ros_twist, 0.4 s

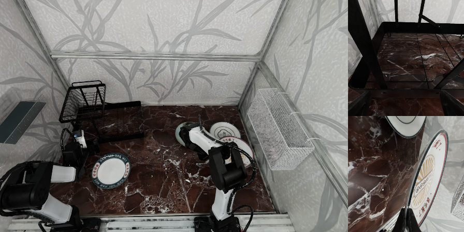R 291 -331 132, 6 -79 -61, 15 -60 79, 5. L 385 348 90, 92 15 -37, 18 -98 4, 95. Camera -136 -85 902, 66 -3 -75, -2 -100 3

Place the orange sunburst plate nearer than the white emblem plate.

right_twist: {linear: {x: -0.019, y: -0.023, z: -0.137}, angular: {x: 0.04, y: 0.01, z: -0.11}}
right_gripper: {position: 0.000}
left_twist: {linear: {x: 0.000, y: 0.000, z: 0.000}, angular: {x: 0.00, y: 0.00, z: 0.00}}
left_gripper: {position: 0.095}
